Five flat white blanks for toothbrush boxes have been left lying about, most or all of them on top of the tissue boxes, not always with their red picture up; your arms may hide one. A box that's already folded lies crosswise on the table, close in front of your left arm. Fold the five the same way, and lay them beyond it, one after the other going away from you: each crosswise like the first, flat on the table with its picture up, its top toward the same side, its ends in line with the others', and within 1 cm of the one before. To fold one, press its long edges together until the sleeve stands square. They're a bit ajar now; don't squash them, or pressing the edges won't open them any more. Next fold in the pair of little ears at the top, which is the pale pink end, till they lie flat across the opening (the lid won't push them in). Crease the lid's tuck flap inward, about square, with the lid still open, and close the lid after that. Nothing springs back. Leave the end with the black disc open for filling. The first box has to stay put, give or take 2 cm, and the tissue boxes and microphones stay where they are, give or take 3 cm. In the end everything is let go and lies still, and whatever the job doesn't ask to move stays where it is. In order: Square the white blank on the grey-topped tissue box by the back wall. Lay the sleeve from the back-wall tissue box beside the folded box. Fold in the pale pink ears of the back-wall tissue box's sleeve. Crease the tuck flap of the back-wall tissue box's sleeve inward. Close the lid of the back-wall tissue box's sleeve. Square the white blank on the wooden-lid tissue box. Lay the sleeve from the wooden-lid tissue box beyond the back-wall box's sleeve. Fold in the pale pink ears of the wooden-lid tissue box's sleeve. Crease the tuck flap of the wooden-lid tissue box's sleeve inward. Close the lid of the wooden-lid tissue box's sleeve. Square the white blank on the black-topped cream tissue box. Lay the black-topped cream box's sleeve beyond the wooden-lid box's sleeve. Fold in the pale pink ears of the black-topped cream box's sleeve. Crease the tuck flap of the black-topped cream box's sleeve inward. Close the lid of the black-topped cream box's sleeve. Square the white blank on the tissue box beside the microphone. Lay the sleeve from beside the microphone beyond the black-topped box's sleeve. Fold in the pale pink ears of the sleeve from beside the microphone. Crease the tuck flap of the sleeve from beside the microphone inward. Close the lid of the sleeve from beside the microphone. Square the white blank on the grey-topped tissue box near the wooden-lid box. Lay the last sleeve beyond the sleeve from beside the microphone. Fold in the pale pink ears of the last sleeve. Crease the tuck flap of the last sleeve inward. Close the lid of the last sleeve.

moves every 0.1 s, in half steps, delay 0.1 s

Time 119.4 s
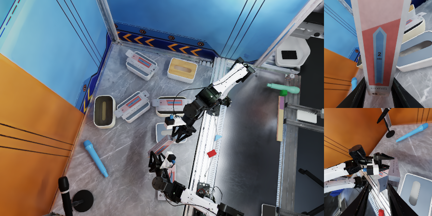C573 R509744287447557437459548578039 L485778276473528592577564503048

R494536502527518486500
R496528507518514490500
R496520507510510493500
R496516507507508494500
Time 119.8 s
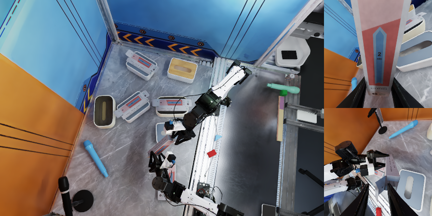C573 R509747286446564445464542584039 L485778276473528592577564503048

R495512506507508494500
R495512506505508494500
R495512506505508494500
R495510504503506497500
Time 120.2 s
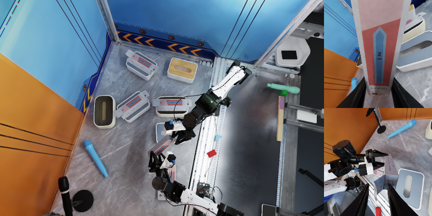C573 R509748287446565447466541585039 L485778276473528592577564503048

R496506501
hold
hold
hold
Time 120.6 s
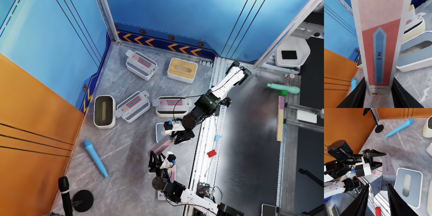C573 R509749287445566449469541586039 L486778276473528592577564503048

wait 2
R501504504498498499500
R500506508493498498500
R499508519495498497500
R504510526
R503502532
R506500534497496503500
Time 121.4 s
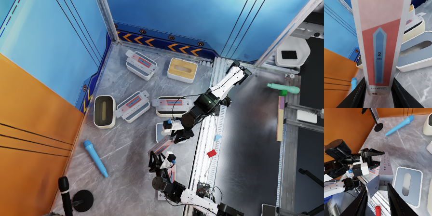C573 R509750290447567448470542585040 L486778276473528592577564503048

R503500530497496505500
R500504529497494505500
R497508524497494505500
R494510521497496505500
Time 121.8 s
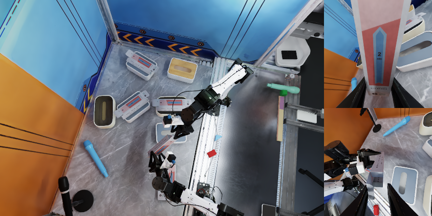C573 R508751294446566448470543585040 L486778276473528592577564503048

R489512514499496504500
R486514510
R485516506
R484520501
